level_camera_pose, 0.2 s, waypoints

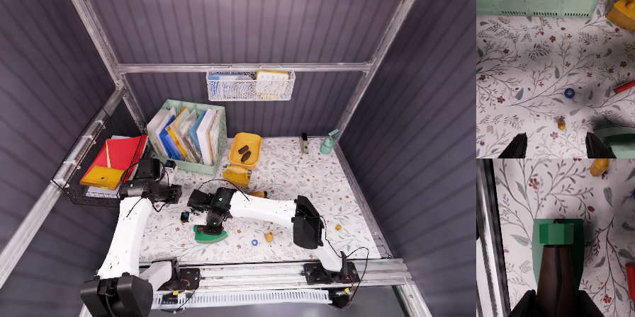R -115 771 271, -28 96 -1, 2 2 100, 33. L -259 680 378, 8 88 46, 98 1 -18, 51. Camera 883, 0 78 63, 100 0 0
R471693318472596499502502600033 L435670344508588546598501482051

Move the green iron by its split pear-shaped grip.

R471682318468595500502501600022 L435670344508588546598501481051
